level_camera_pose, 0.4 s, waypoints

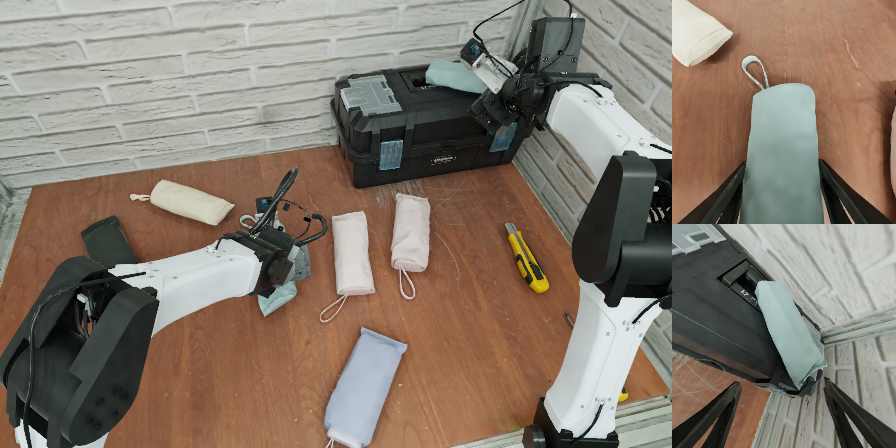R 299 467 695, -6 55 83, 65 -62 45, 88. L -114 671 447, -15 80 58, 98 2 22, 72. Camera 701, 0 78 63, 100 0 0
R575617424494555583565438545088 L471668362485580558598502522072

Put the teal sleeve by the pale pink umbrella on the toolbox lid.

R560617413495556583571444542088 L470655361489580559599502516072
